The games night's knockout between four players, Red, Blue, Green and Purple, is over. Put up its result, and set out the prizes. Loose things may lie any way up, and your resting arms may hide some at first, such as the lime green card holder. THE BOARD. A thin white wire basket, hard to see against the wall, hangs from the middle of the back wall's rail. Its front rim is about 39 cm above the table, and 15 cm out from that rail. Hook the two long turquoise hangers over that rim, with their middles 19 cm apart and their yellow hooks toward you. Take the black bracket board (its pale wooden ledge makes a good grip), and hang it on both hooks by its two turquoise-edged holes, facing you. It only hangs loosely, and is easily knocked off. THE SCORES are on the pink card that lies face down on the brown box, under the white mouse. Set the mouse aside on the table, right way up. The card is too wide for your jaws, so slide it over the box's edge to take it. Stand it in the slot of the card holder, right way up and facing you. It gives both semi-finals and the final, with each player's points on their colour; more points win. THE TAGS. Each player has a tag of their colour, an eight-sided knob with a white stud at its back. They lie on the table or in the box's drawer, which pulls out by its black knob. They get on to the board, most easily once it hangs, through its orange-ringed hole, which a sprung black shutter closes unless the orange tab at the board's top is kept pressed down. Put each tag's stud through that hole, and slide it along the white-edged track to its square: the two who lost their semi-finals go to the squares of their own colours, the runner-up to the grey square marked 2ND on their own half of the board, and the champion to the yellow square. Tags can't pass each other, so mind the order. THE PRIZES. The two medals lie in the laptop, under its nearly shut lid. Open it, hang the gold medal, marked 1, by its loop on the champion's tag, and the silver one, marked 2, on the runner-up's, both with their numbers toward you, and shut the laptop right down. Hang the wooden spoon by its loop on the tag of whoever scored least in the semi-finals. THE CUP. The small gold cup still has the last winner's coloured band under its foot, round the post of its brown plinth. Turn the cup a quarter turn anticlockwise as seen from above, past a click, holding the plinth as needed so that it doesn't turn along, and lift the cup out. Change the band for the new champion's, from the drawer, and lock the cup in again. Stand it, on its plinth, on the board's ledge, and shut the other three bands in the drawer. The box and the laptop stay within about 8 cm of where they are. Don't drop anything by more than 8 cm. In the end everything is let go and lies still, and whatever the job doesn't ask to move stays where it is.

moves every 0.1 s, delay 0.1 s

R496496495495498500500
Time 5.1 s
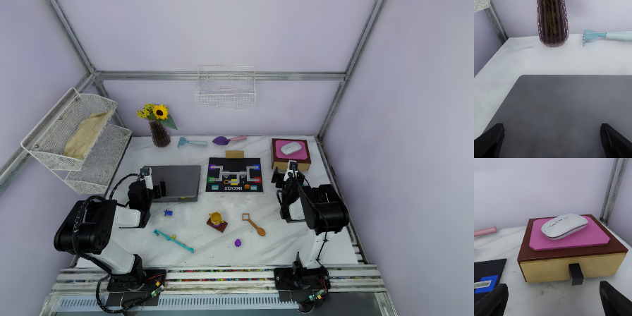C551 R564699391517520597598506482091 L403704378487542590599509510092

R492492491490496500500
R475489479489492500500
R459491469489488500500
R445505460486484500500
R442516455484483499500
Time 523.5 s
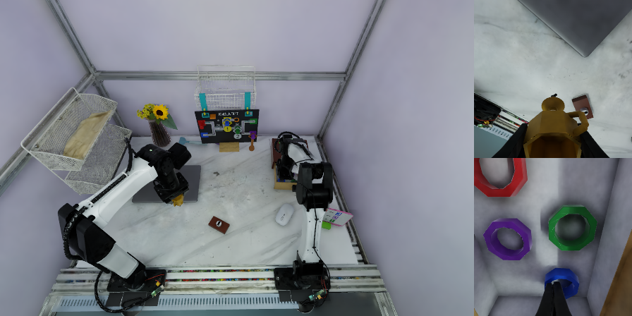C551 R559716387498600499491499400000 L445677339504600499578498563044

R509504497496501500500
R502496491496500500500
R501489492497500500500
R501484495
R502486497499500500540
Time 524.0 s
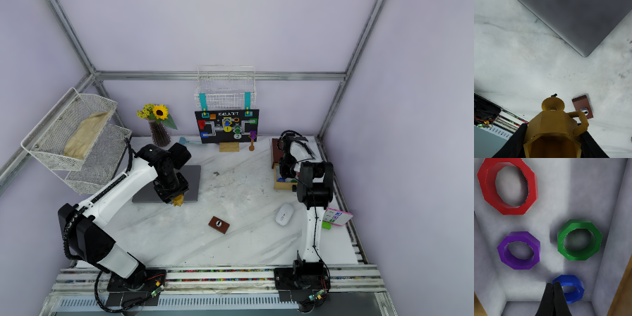C551 R560716386498600496490496401000 L445677339504600499578498563044

R502489497499500500540
R502493496499500500529
R502494497499500500506
R502494498
R502494499
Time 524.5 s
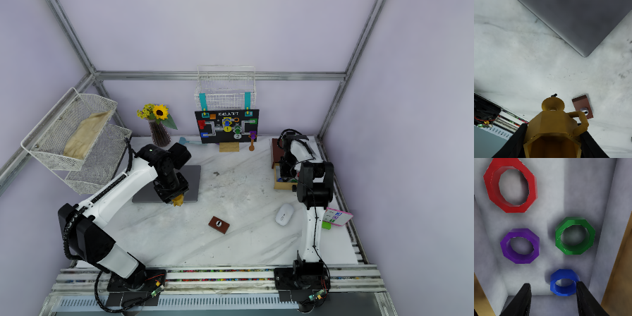C551 R560714386498600495490495401045 L445677339504600499578498563044

R502495499
R501496500
R501496500
R500497501
R500498501
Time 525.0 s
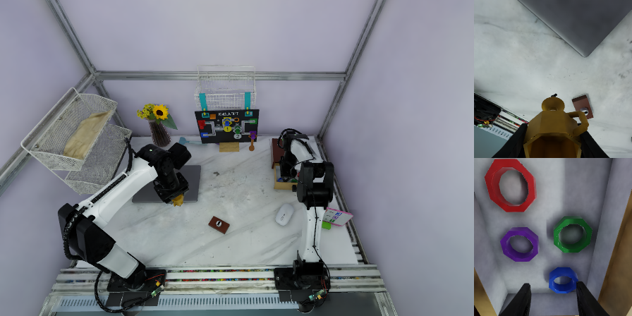C551 R560713385498600494490494401045 L445677339504600499578498563044

R500498501
R500498501
hold
hold
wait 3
R497501498500502500480
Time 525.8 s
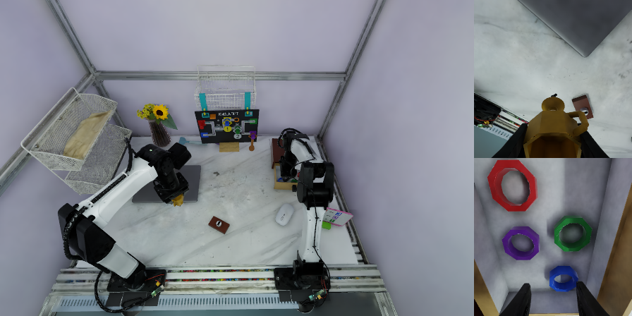C551 R560713386498600495490495401045 L445677339504600499578498563044

R494502495501503500480
R491504493500504501472
R490507491500505501482
R490513493499504500485
R491517494499503500495
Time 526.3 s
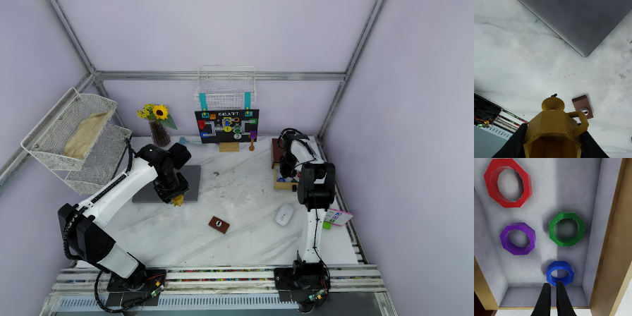C551 R559712384498600496488496401000 L445677339504600499578498563044

R494519496
R497520497
R498516498
R498512499
R503511502
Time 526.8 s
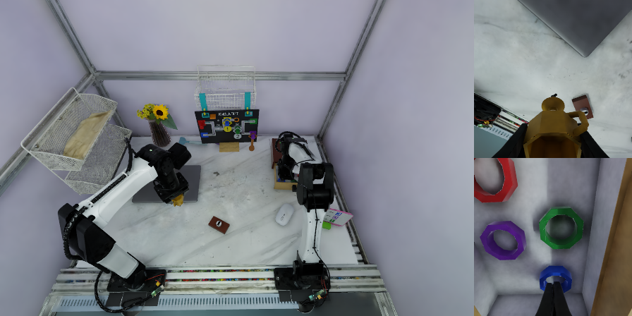C551 R558715384498600497487496401000 L445677339504600499578498563044

R508512505
R511512507
R513512510
R509509504497501500500
R503507496494500500500
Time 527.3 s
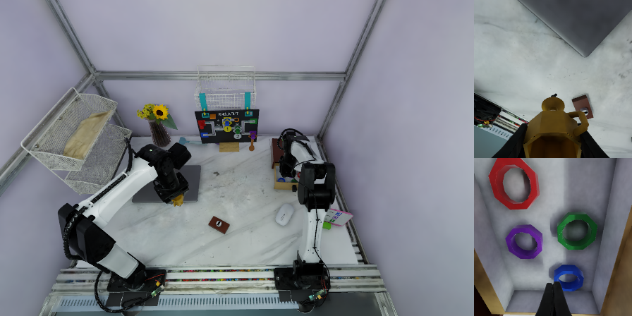C551 R560713387498600501486501401000 L445677339504600499578498563044

R498505491493500500500
R498502492494500500500
R499506493494500500540
R499509494495500500540
R499511495496500500530
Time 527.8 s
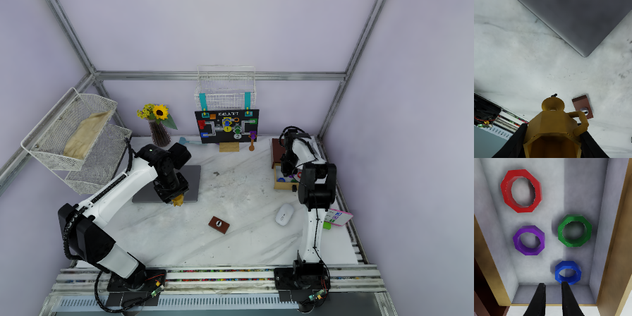C551 R561710387498600499486499401039 L445677339504600499578498563044

R499512496496500500506
R499512496496500500500
R499512496496500500500
R500512497496500500500
R499512497496500500500
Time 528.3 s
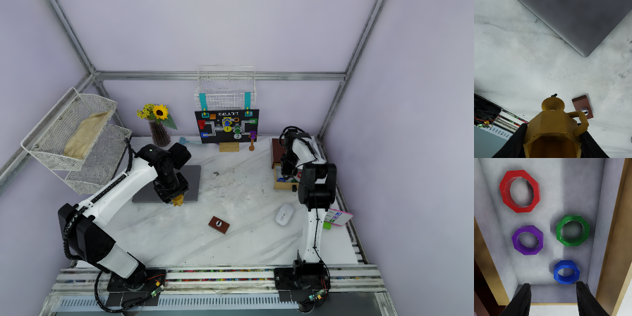C551 R561710386498600498486498401045 L445677339504600499578498563044

R499510498497500500500
R499505499
hold
hold
hold
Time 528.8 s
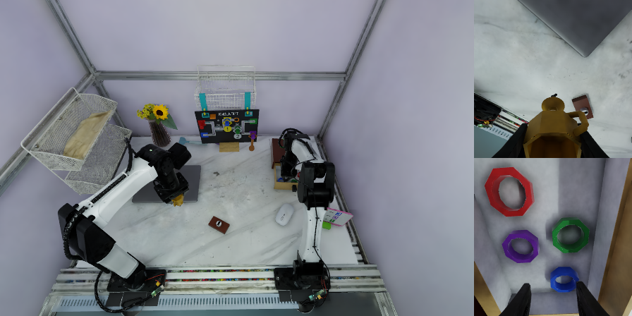C551 R561713386498600495486495401045 L445677339504600499578498563044

R496501498500501500480
R492502495500501500480
R490504493500501500472
R489505491500502500482
R492505494502502500485
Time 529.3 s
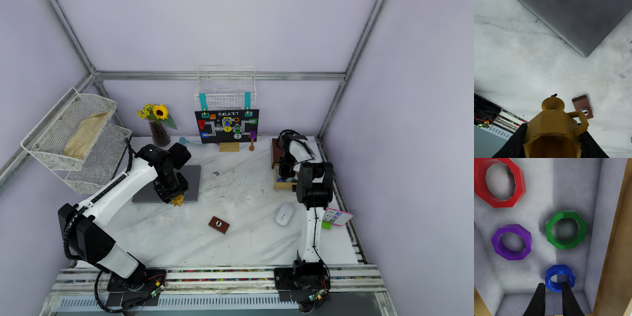C551 R558714384498600493487493401010 L445677339504600499578498563044

R496503498504502500495
R499502502505502500500
R500501505505502501500
R500497506505502501500
R500495505505502500500
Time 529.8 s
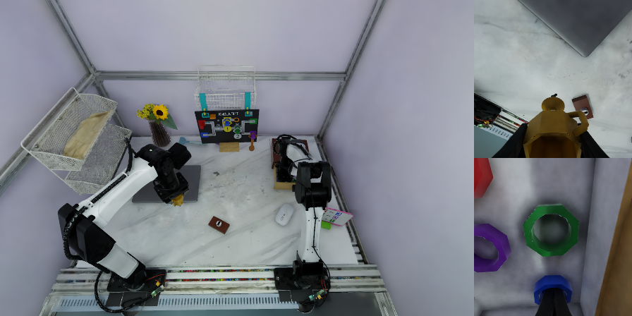C551 R557719382498600491486491401000 L445677339504600499578498563044

R506496508505502500500
R511497512505502500500
R515497515505502500500
R518497518505501500500
R513491514504501500500
R506487506
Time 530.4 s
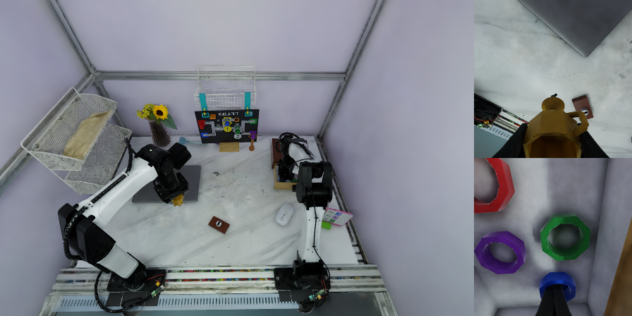C551 R560718386498600495484495401000 L445677339504600499578498563044

R501484501
R502482499
R502485499500499500540
R502489499501499500540
R501492498501500500530
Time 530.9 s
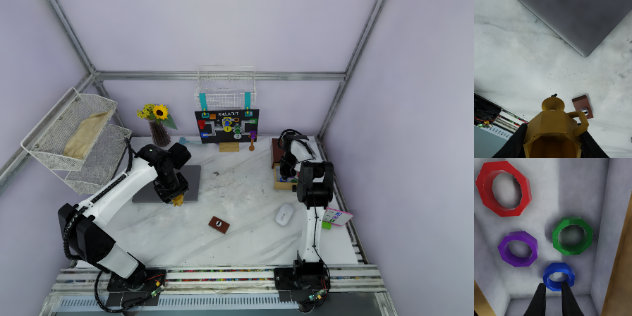C551 R560714386498600495484494401039 L445677339504600499578498563044

R501493499501500500506
R502493499
R502493499
R501493500
R501493501
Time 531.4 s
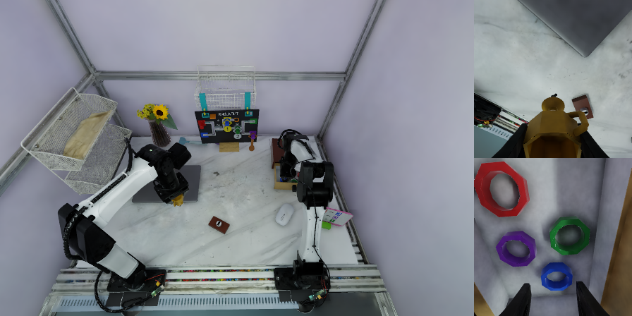C551 R560714385498600494484494401044 L445677339504600499578498563044

R501494501
R501494501
R500494501
R500497501
hold
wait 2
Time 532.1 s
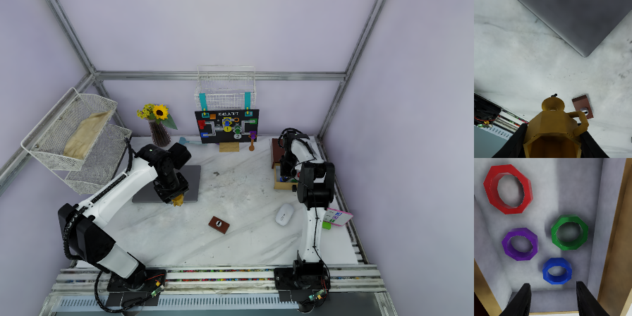C551 R560712386498600496484495401044 L445677339504600499578498563044

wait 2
R499507499
R499511499
R499514498
R499513499
R499512500500499500500
R499512501
R499514500
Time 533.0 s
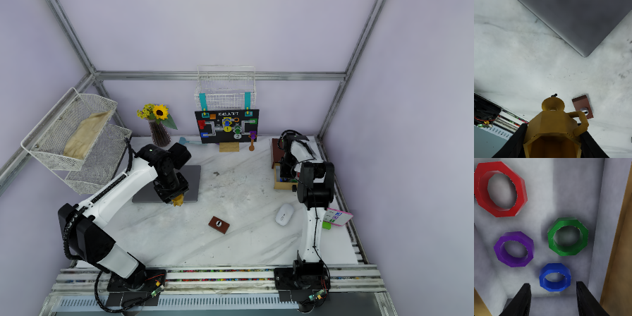C551 R560715385498600495485495401044 L445677339504600499578498563044

R499516499
R498515499
R498513500
R498510500
R498508500
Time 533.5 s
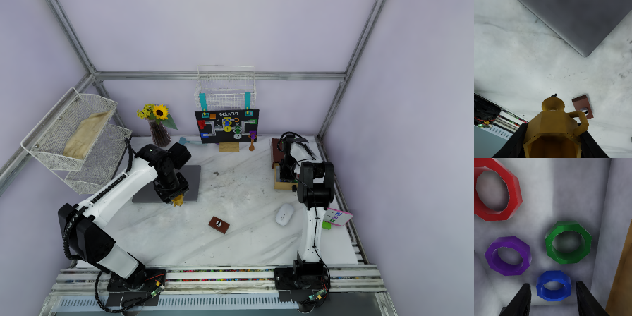C551 R560717385498600496485495401044 L445677339504600499578498563044

R499508500
R498508499
R498508499
R499508499
R499506499
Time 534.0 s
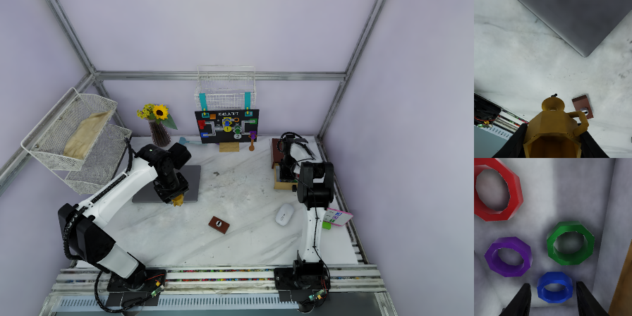C551 R560718385498600496485496401045 L445677339504600499578498563044

R499505500
R499504499
R500504499
R500504499
R501504499
R500503499
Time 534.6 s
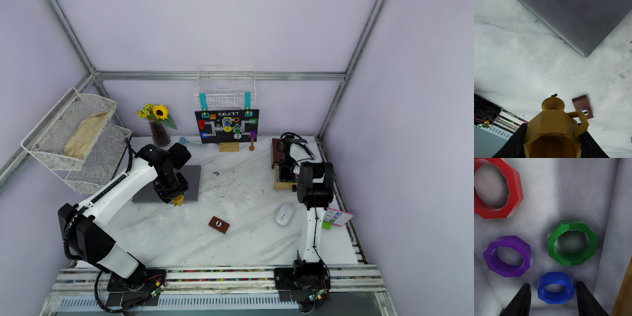C551 R560718385498600496485496401045 L445677339504600499578498563044

R500502499
hold
hold
R500500500500500500460
R500500499500500500460
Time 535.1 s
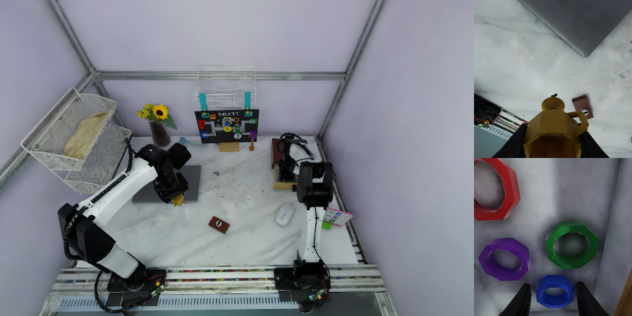C551 R560719385498600495485495401034 L445677339504600499578498563044

R500500500500500500467
R501500500500500500467
R500500500500500500467
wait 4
R500495498
R500489496499500500490
R500483494498500500490
R500476492497500500490
R500469494498499500490
R500464498500498500490
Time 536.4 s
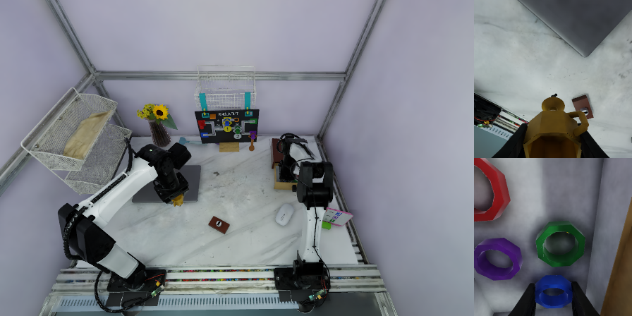C551 R560717383498600492485491401033 L445677339504600499578498563044

R498461499502495500490
R497458499503493500490
R490457499505490500490
R485454501508488500490
R474459492508486500490
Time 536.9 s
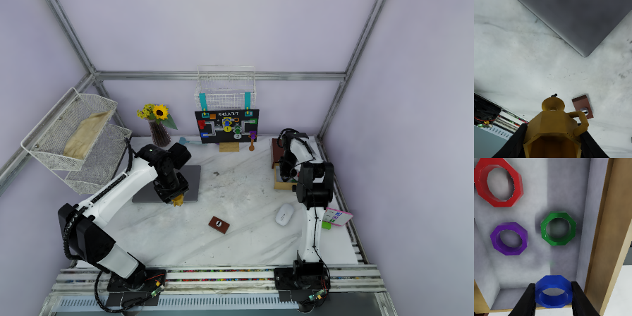C551 R558709383498600491493491401033 L445677339504600499578498563044

R468464485507484501490
R464472477506484501490
R476480483505489500490
R477485485505489500490
R474487486505489501490
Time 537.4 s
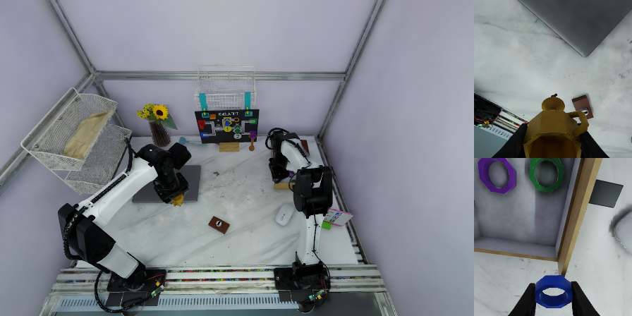C551 R546704375499600493511493401033 L445677339504600499578498563044

R469488480505487501490
R473486484505488501490
R472485485506488501490
R472487484506488502490
R468489479505486502490
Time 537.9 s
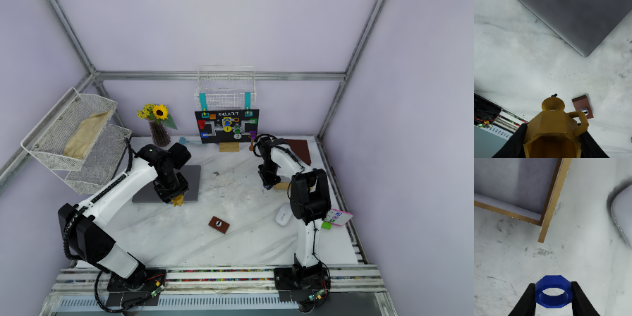C551 R535705366500600491527492404033 L445677339504600499578498563044

R473488484505488502490
R472488485506488502490
R471489484506488502490
R468490479505487502490
R472489485505489502490
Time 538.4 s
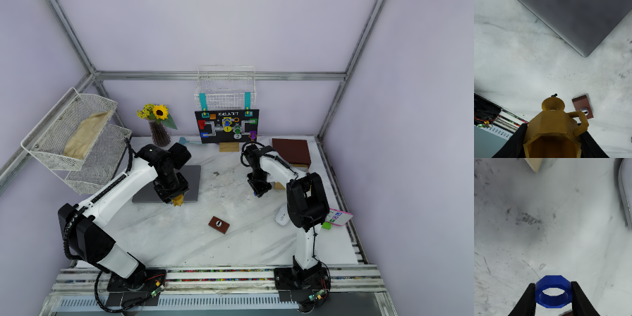C551 R523706356502600491544491410033 L445677339504600499578498563044

R473489485505489502490
R472490484505488503490
R468490479505486503490
R473489483505488503490
R472489484505488503490
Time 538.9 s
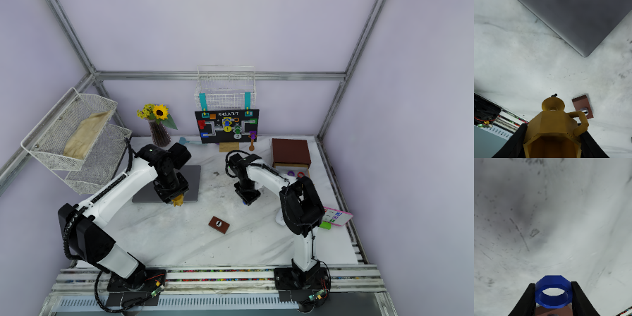C551 R511708347503600491559491420033 L445677339504600499578498563044

R471490484505488503490
R467491480504486503490
R473491484504488503490
R472493485504489503490
R470494485504488503490
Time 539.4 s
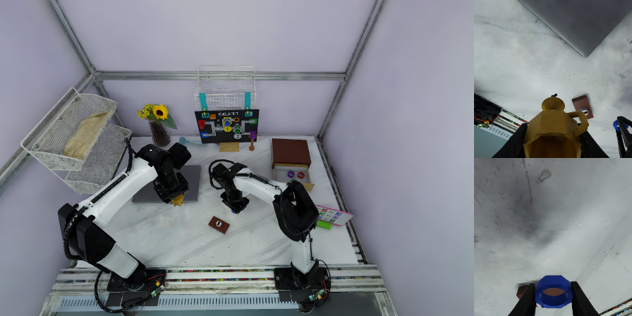C551 R501708339503600493571492430033 L445677339504600499578498563044

R465496484504487503490
R469496487503488503490
R471498492504490503490
R474499496504492504490
R474499498504493504490
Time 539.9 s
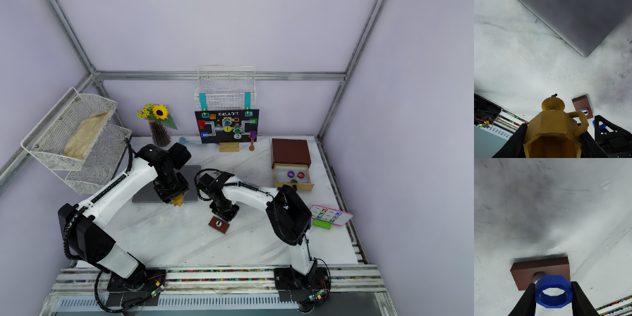C551 R491710331504600494581493442033 L445677339504600499578498563044

R475498498504493504490
R479497500504494504490
R486498502503496503490
R490499504503497502490
R493501503502498502490
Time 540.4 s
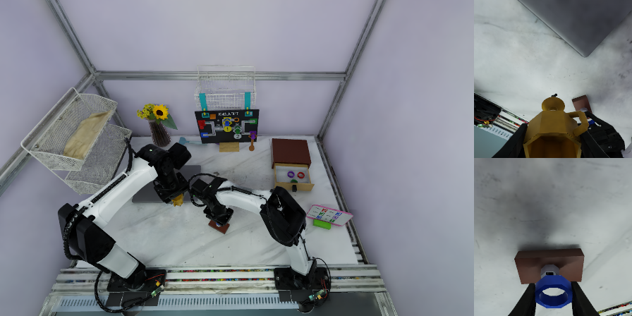C551 R486712329503600494585494447033 L445677339504600499578498563044

R494502502502498501490
R495503501
R496505500
R498504500
R498502501
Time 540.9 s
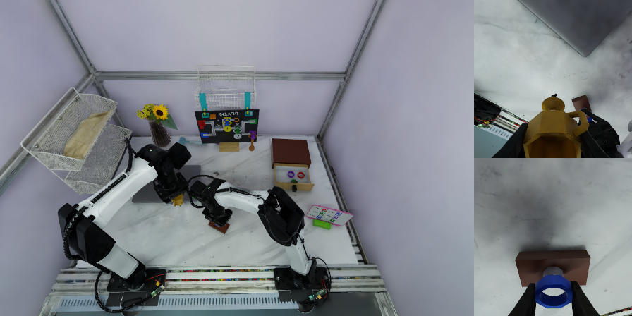C551 R485714328503600495585495448033 L445677339504600499578498563044

R498500502
R498499502
R498499502
R499499502
R499499502
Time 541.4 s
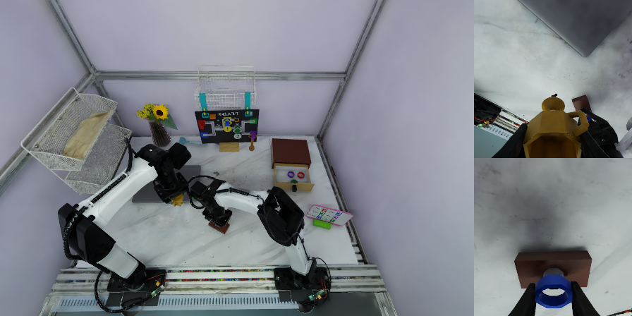C551 R485714328502600495585495448033 L445677339504600499578498563044

R499499502
R500499502
hold
hold
hold
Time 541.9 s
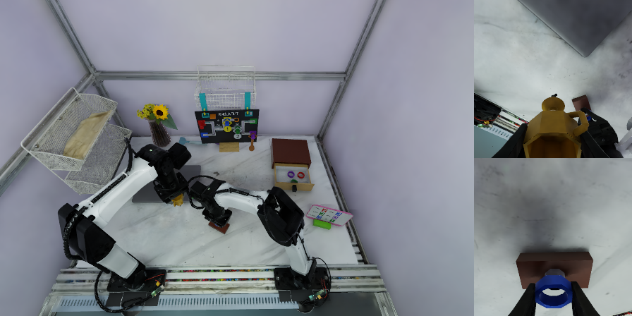C551 R485714329503600496586496448033 L445677339504600499578498563044

hold
R500501499500499500490
R501503499
R501505499
R502506498
R501506499
R500506499
R500504499
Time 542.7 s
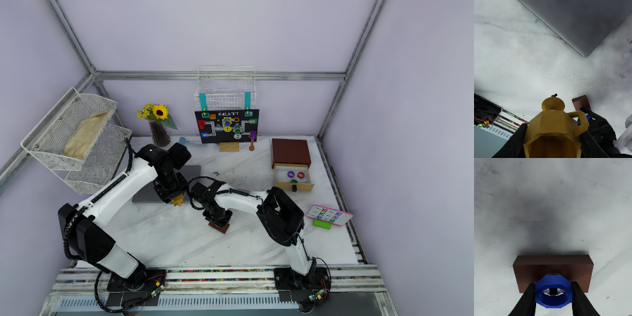C551 R485716329502600496586496449033 L445677339504600499578498563044

R500504499
R501503500
R500502500
R501503500
R501503500
R501502500
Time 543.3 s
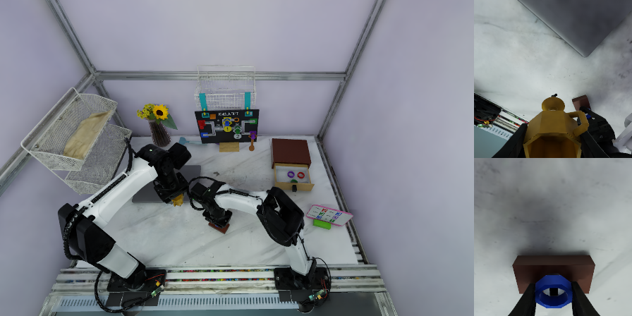C551 R485716329502600496586496449033 L445677339504600499578498563044

hold
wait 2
R500503500
R500506501
R500506500
R500503501
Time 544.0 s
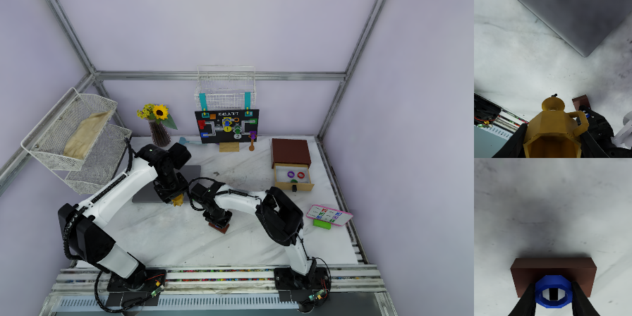C551 R485717329503600496586496449033 L445677339504600499578498563044

hold
hold
R500500501500500500515
R500500501500500500515
R500500501500500500514
R502500499
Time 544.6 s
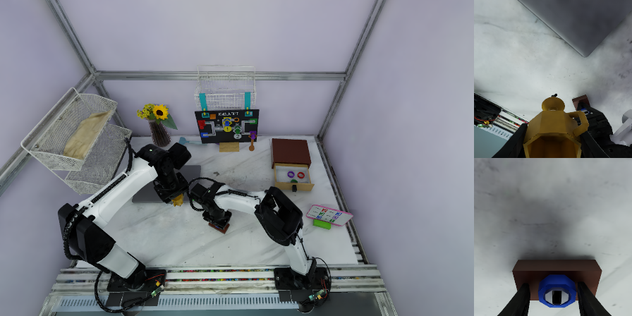C551 R485718329502600497586497450047 L445677339504600499578498563044

R502500498
R502500498
R502500499
R502500499
R502500499
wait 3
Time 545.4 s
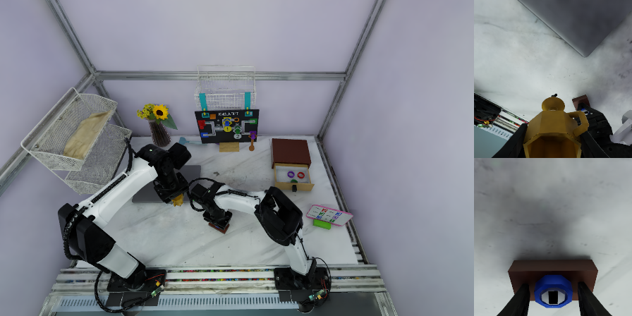C551 R485718328503600496586495450047 L445677339504600499578498563044

hold
R499492500
R500484500
R502476501501495502500
R501469503502491505500
R510454506505488510500 L501500502501499499490
